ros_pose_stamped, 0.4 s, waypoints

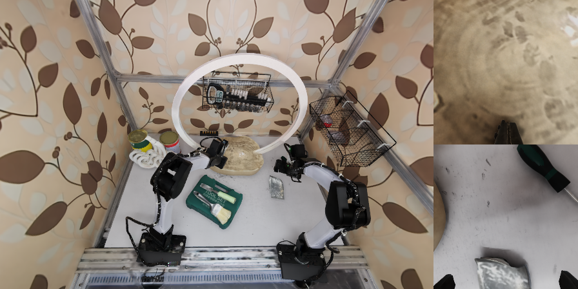R 388 -275 91, 45 2 -89, -18 -98 -12, 90. L 438 72 75, 57 -32 -76, -48 -88 1, 0. Camera -176 90 909, 66 1 -75, 7 -100 4
right_pose: {position: {x: 0.3881, y: -0.2746, z: 0.0905}, orientation: {x: -0.967, y: 0.102, z: -0.231, w: 0.037}}
right_gripper: {position: 0.0902}
left_pose: {position: {x: 0.4383, y: 0.0717, z: 0.0745}, orientation: {x: 0.908, y: -0.232, z: 0.337, w: 0.089}}
left_gripper: {position: 0.0000}

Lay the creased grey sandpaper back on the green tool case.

right_pose: {position: {x: 0.3510, y: -0.2611, z: 0.0645}, orientation: {x: -0.999, y: 0.022, z: -0.026, w: 0.017}}
right_gripper: {position: 0.0914}
left_pose: {position: {x: 0.4362, y: 0.0736, z: 0.0705}, orientation: {x: 0.916, y: -0.229, z: 0.321, w: 0.079}}
